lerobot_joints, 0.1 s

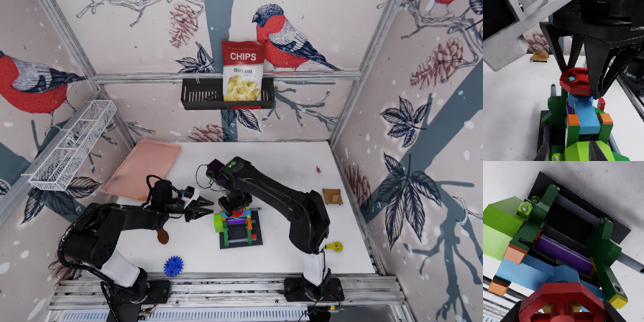R joints 49 110 102 -82 2 13, 239 -34 162, 1 0 -100, 58 -81 1, 53. L joints -15 94 30 41 73 20, 258 65 149, 0 -99 -12, -100 -1 3, 31. Camera -127 -58 881, 64 0 -77, -1 -100 -1
{"right_j1.pos": 48.9, "right_j2.pos": 109.6, "right_j3.pos": 102.4, "right_j4.pos": -82.1, "right_j5.pos": 1.6, "right_j6.pos": 13.2, "right_grip.pos": 55, "left_j1.pos": -15.2, "left_j2.pos": 93.7, "left_j3.pos": 29.9, "left_j4.pos": 41.1, "left_j5.pos": 72.6, "left_j6.pos": 20.3, "left_grip.pos": 32}

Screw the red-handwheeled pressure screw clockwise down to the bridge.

{"right_j1.pos": 48.9, "right_j2.pos": 110.1, "right_j3.pos": 102.3, "right_j4.pos": -82.2, "right_j5.pos": 2.0, "right_j6.pos": 54.1, "right_grip.pos": 13, "left_j1.pos": -15.2, "left_j2.pos": 93.7, "left_j3.pos": 29.9, "left_j4.pos": 41.1, "left_j5.pos": 72.6, "left_j6.pos": 20.3, "left_grip.pos": 31}
